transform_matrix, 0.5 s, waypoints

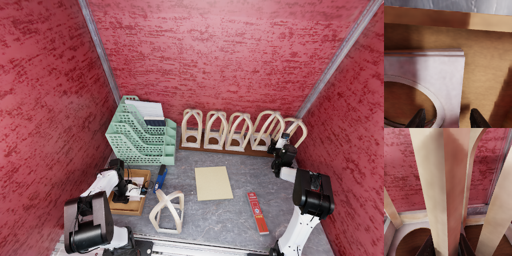R 573 -411 142, 98 -11 -17, -12 -99 -2, 20. L 205 384 28, 0 0 -100, -99 -10 0, 45. Camera -78 53 872, 69 4 -72, 9 -100 3
right matrix: 0.164 -0.115 0.980 0.573 -0.037 -0.993 -0.111 -0.411 0.986 -0.018 -0.167 0.142; gripper: 0.020
left matrix: 0.102 -0.995 0.005 0.205 -0.995 -0.102 0.002 0.384 -0.002 -0.005 -1.000 0.028; gripper: 0.045

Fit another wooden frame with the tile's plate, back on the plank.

right matrix: 0.164 -0.103 0.981 0.579 -0.029 -0.995 -0.100 -0.405 0.986 -0.012 -0.166 0.134; gripper: 0.000
left matrix: 0.109 -0.994 0.000 0.205 -0.994 -0.109 -0.003 0.384 0.003 0.000 -1.000 0.028
